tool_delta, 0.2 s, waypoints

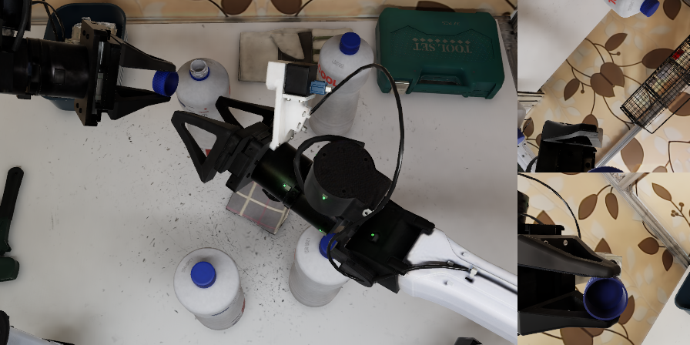R -65 476 283, -79 -9 61, 39 70 60, 90. L -119 468 322, 85 49 21, 23 -69 69, 30. Camera 854, -1 92 40, 100 1 0

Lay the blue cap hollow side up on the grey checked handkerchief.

R501501528501501501478 L501501500499500501484
